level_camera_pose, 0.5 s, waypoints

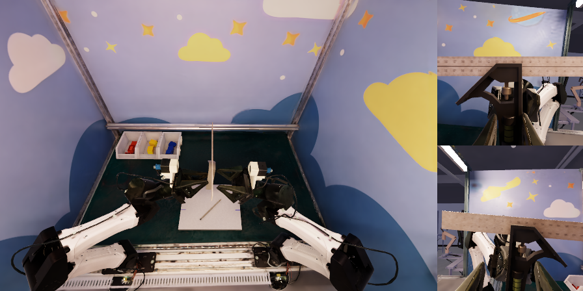R 21 483 295, -88 -47 -3, -4 2 100, 52. L -34 494 303, 92 -38 6, 3 -10 -99, 28. Camera 891, 2 74 67, 100 -3 0
R505621324412453497496502600052 L492624326592462506503490401028

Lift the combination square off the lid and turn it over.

R505619324413451499498501600052 L489617324588452505504498400000
